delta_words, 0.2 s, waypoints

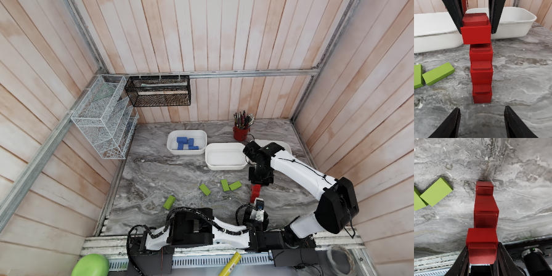R 219 765 342, 2 100 -3, 98 -3 -18, 30. L 205 828 257, 23 40 89, 97 -1 -25, 51. Camera 897, -2 78 63, 100 2 0

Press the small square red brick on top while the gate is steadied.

R right 2 down 2 tipaway 1 cw 1 tipleft 1 close 30 L down 8 away 5 tipaway 2 ccw 2 tipleft 1 open 1
